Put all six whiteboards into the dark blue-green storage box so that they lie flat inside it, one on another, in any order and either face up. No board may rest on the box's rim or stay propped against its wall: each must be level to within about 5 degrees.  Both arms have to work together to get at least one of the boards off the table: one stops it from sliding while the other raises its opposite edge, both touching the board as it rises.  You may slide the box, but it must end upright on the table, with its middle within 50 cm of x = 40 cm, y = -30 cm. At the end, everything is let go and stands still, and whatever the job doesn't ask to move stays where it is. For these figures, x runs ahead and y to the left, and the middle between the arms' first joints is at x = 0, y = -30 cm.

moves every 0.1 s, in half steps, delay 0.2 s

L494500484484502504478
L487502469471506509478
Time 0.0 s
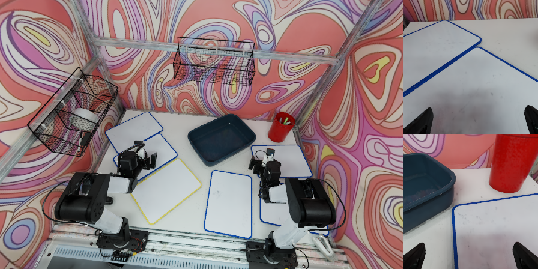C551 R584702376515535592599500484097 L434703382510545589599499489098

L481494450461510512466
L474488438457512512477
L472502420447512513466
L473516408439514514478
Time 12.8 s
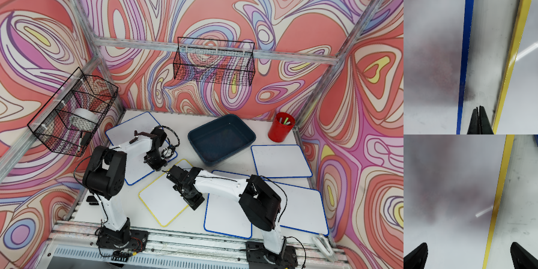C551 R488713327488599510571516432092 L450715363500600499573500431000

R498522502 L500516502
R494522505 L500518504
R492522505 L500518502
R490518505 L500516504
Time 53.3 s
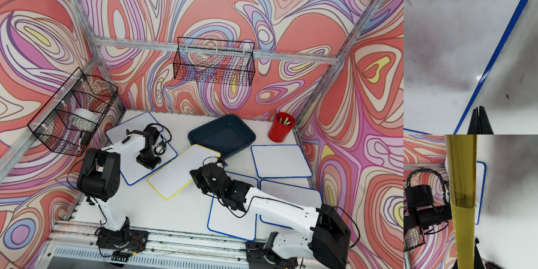C551 R493673340441552562537585463005 L442711363496600498587503450000

R552450533513500513495 L402454564531474527500
R549460529513498513495 L402456566533474529500
R547464531513496513495 L398460569533474531500
R558464538516498514495 L383464572535470533500
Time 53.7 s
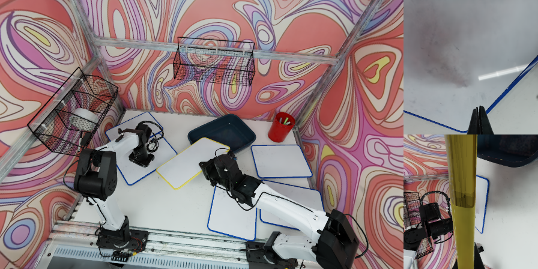C551 R503670347443549566533587463005 L432710366491600500591509460000

R545458532518498514495 L396464567533474531500
R539452530522496516495 L396468565531474531500
R540450534522496516495 L392472563529472531500
R551452543524496516495 L378476565530468533500
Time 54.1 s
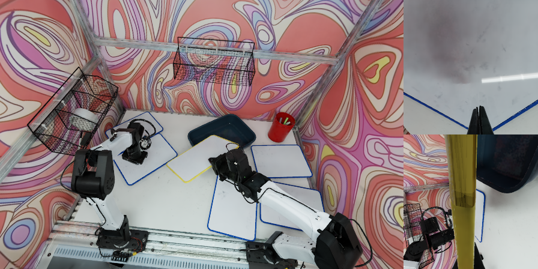C551 R513672354446550568531587461005 L422710370485599505594516471000

R542454534522498514495 L391476557527472531500
R540458534524496514495 L391478557528472533500
R540462536524494514495 L387476558528472535500
R547466545524494514495 L373482559528466535500
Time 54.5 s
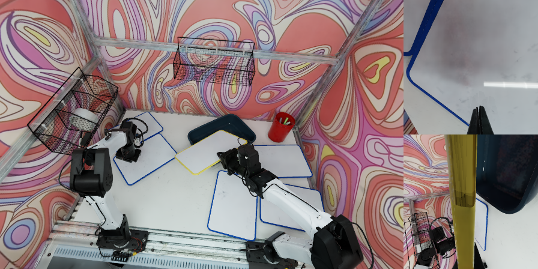C551 R523671361447546571527589463005 L412711374479597508596522482000

R536468539521496510495 L387478552526470534500
R534470537521496510495 L393472551526470534500
R536470539523494510495 L397468551528470535500
R545470550523494512495 L389472552528466537500
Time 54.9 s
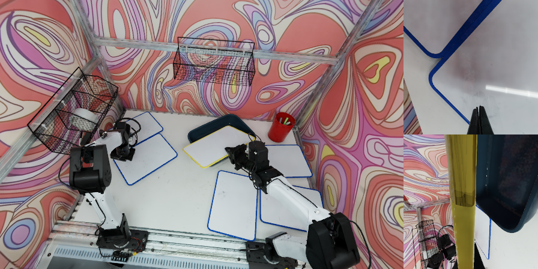C551 R532671368448542574522591464005 L402714377472596510596528494000

R538472540523496510495 L398472545526470536500
R532468541523496510495 L404468542526468536500
R526460540527494509495 L412464539526466538500
R527460544527494509495 L413462537526466538500
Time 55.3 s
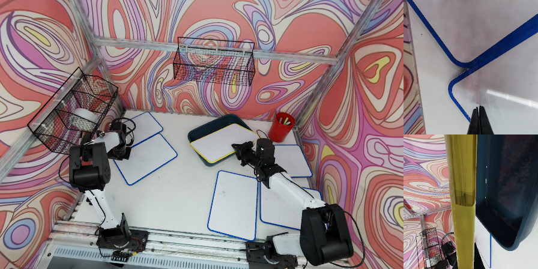C551 R541674376450540577518592464005 L395716379466593511594534505000

R529458543527496507495 L417464535524466536500
R516450541529496507495 L425464530521472532500
R506442538531496507495 L431464529519478530500
R500438536531496507495 L436462527519482526500
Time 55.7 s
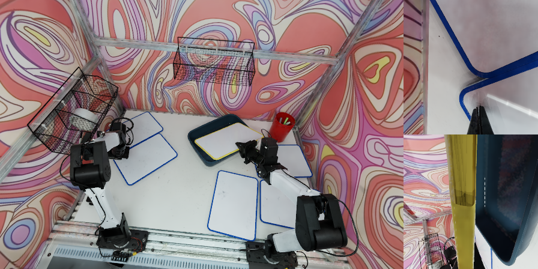C551 R547678380450538578515592464005 L392717381461591511591538514000

R501438532529496505495 L438464524517486526500
R503440528527498505495 L440466522515486525500
R503442526525498508495 L442468520515486525500
R500442522525498506495 L444468518513486525500
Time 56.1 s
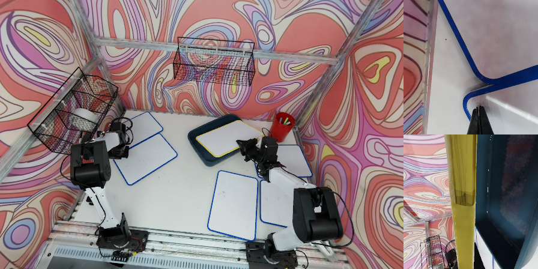C551 R548678385451535580514594468005 L391717382459590513591539518000

R498444518523496506495 L444474518513486525500
R497442512521496506495 L443480516511486525500
R497440510521496506495 L443480516511488525500
R497442510521496506495 L445476514511488525500
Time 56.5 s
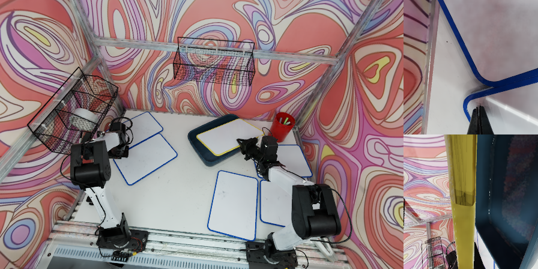C551 R548678386451533581514594469005 L390717383459590513590539518000

R497442510521496506495 L445474514511488525500
R497446508519496504495 L445474510510488523500
R496458504514498503495 L447476509508488523500
R498474500510498501495 L446474507508488523500
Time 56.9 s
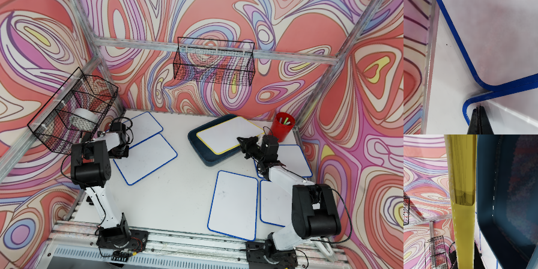C551 R548675387450530581512595473005 L390717383458590514590539519000

R500486498 L450476507506488523500
R500492496 L462480506506492519500
R502496496 L474484505504494516500
R502498496 L484488502501496510500
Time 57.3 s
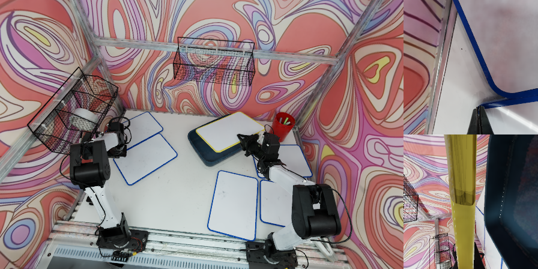C551 R548672388449525582512597478005 L386716384454587515588543523000

L490492499501498506500
R502504498 L496494500
R502508498 L498496500
R502508498
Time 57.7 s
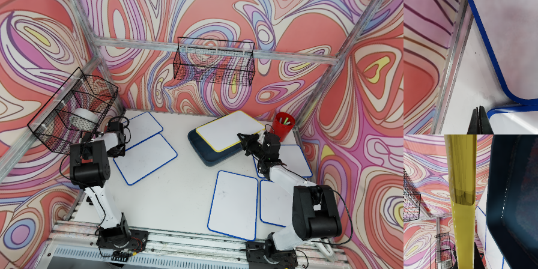C551 R548670388449524582512597479005 L384715384449584515585547525000

R502508498
R502508498
R500508498
R500508498
R500508498
R500508498
R500506500
hold
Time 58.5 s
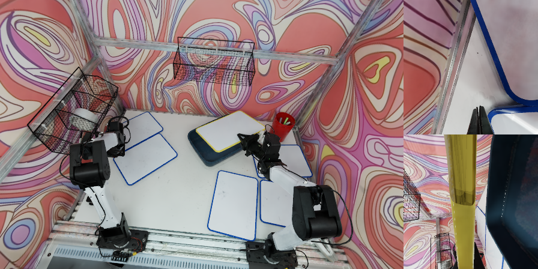C551 R548671388449524582512597479005 L383715384448584515584548525000

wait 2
R486516518
R471530533500498498495
R468554543495498494495
R465568550489496493495
R470566545489498491495
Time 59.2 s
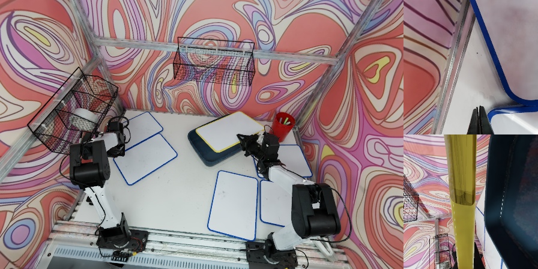C551 R547674389449525582512597478005 L383715384448584515584547525000

R476560541491498491495
R479560534491498489495
R479566530489498489495
R481564526489498489495
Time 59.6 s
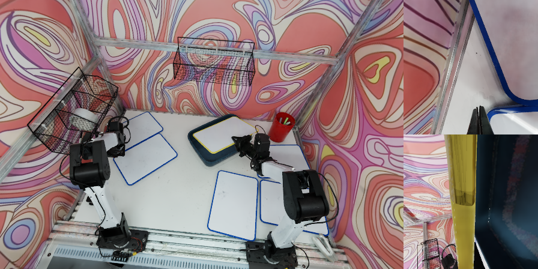C551 R543686395449534579516594470005 L383715384449585515585547525000

R482562522489498491495
R486552518491498493495
R486544516491498493495
R487526513487498491514
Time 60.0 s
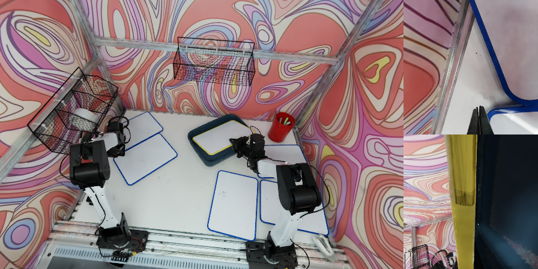C551 R542693397451539578520592466005 L383715384449585515585547525000

R487512511483498488513
R490514503470498481525
R497528488457498476514
R503538472447498471518
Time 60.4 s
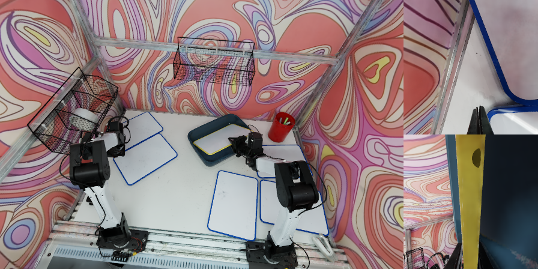C551 R542694399452543576523590463021 L383715384449584515585547525000

R510540459442498468510
R513530450440498468512
R514522444440498468507
R516512440441498470508
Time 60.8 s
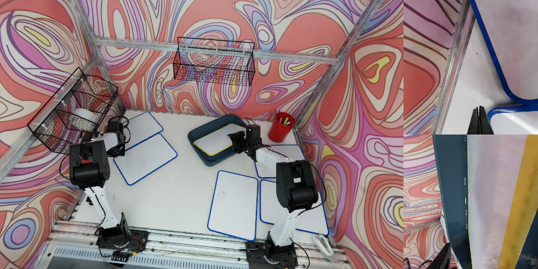C551 R542694400458560568532580449042 L383714384449584515585547525000

R516508438441498470500
R516500436445498473505
R517498434447498477500
R513502434454498483500
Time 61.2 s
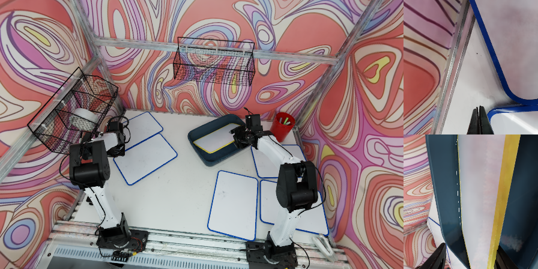C551 R544686398466574557540567437052 L383714384449584515585547525000

R514504436458500486500
R507526447463500488500
R502538460467500491500
R501546468471498491500
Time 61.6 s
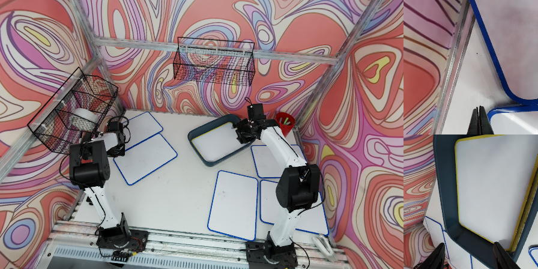C551 R546676395469580551543560432054 L383714384449584515585547525000

R499550472473498493500
R497552474475498492500
R498552476475498492500
R498550478477498494500
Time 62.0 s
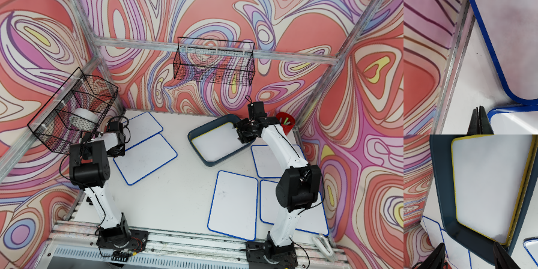C551 R546674393470582549544557431054 L383714384449584515585547525000

R498548478477498494500
R498544478479498494500
R498528482485500495500
R501510488492500497500
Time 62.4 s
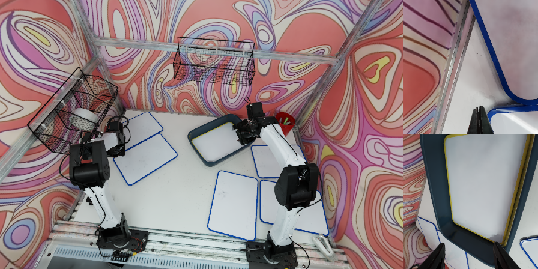C551 R546678392471585544545553428054 L383714384449584515585547525000

R501500494
hold
hold
hold
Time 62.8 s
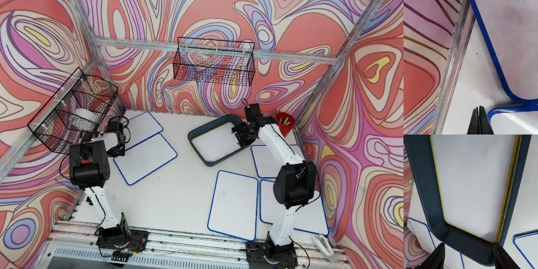C551 R546681390473588540546548425054 L383714384449584515585547525000

L500508500
L500514500
L500520500
L500526500
L502530500
L500532500
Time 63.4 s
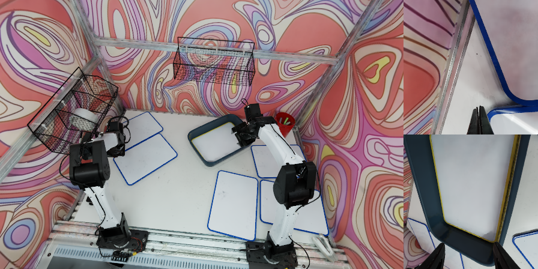C551 R546681390473588539546548425054 L383715384448584516585547525000

L500534498
L502538498
L502538496
L502540498
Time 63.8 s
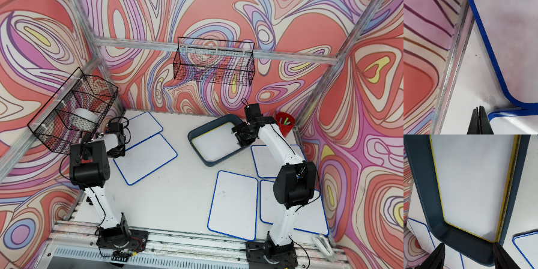C551 R546681390473588539546548425054 L383715385448584517584547526000

L502538496494500499500
L502536496494500499500
L501534494494500499500
L501534494494500499500
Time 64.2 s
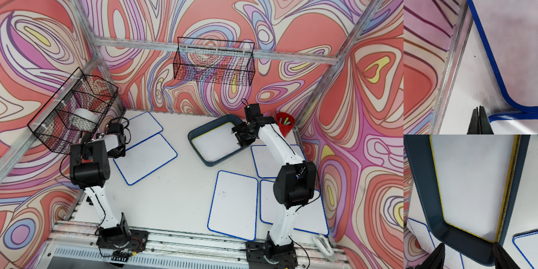C551 R546681390473588539546548425054 L383716385448584517584547526000

L501534494492500499500
L501532494492500499500
L501528494494500499500
L502516496
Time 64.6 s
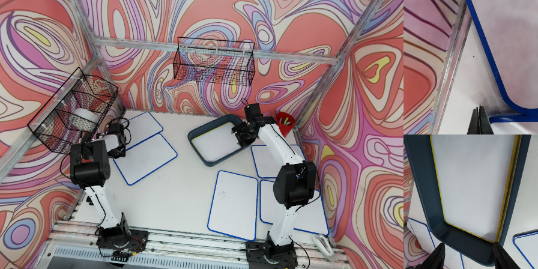C551 R546681390473588540546548425054 L383718385448584517584547526000

L504514496
L504514496
L506514495
L506514495
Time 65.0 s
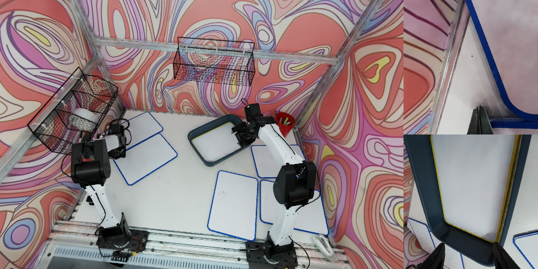C551 R546681390473588540546548425054 L383719385448584516584548526000

L506514495
L505514493
L505512493
L505512493
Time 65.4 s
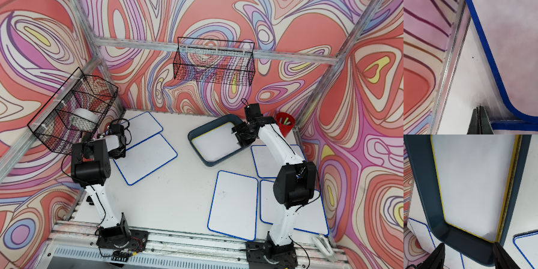C551 R546681390473588540546548425054 L383719385447583516584548526000

L505512493
L516510494
L526506495496502496500
L540506496496506496500
L550506497496506496500
L571506503495510494500
L587506507495512492500
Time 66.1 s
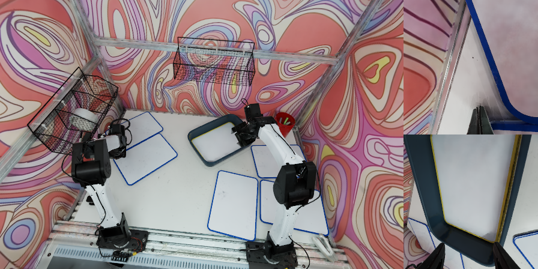C551 R546681390473588540546548425054 L383719385446582516583550526000

L593506509495514490500
L592506511495512490500
L588506513495512490500
L588504515495512488500
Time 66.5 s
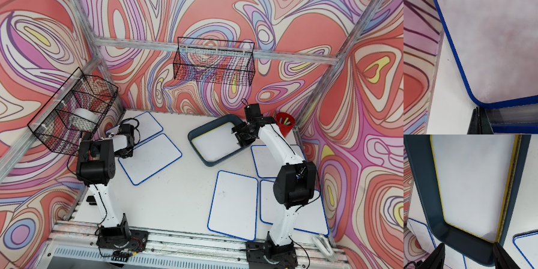C551 R546681390473588540546548425054 L394719388445581521583552520000

L590504519497512488500
L595504520497512486500
L595504522497512486500
L595506522497512486500
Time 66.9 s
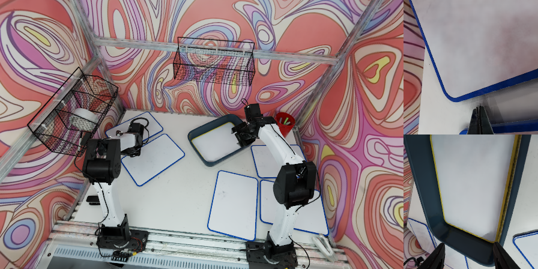C551 R546681390473588540546548425054 L402719391445580523583553516000

L589506523497512486500
L582506520496510484500
L574506517494510484500
L568506513494508484500
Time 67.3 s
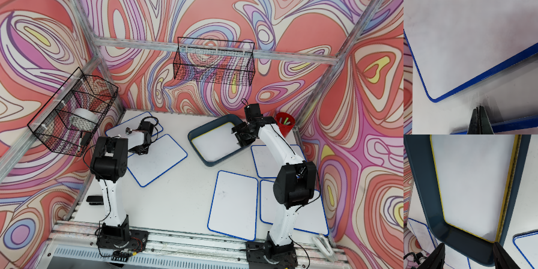C551 R546681390473588540546548425054 L413719396446580525584553511000

L561506510497508486500
L557506508497506486500
L555504506497506486500
L551506505497506486500
